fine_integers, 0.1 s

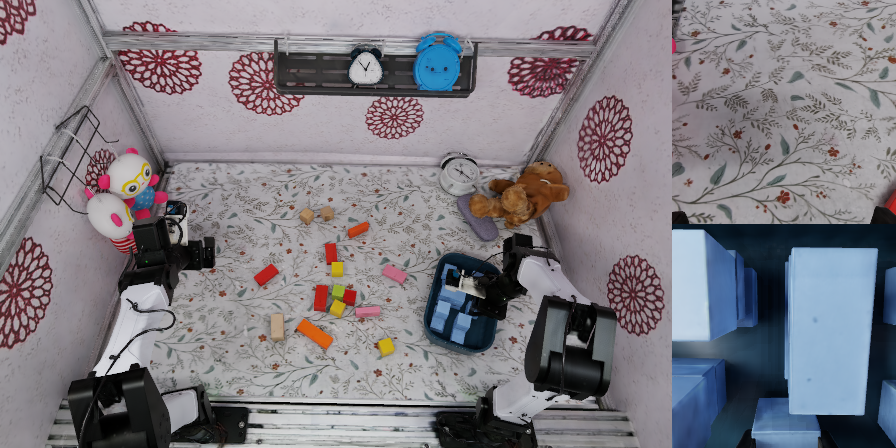R 267 -317 46, 6 24 -97, 94 -33 -2, 29. L 356 355 172, 76 -1 -65, -1 -100 0, 89. Camera -146 18 981, 57 1 -82, 2 -100 1
26723,-31742,4639,-24239,-17085,-2886,2906,35587,35544,17197,28509,-97,13113,8924

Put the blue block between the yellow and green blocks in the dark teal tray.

26854,-31858,4850,-24282,-17163,-2982,2264,35591,35534,17178,28524,-105,13102,8928
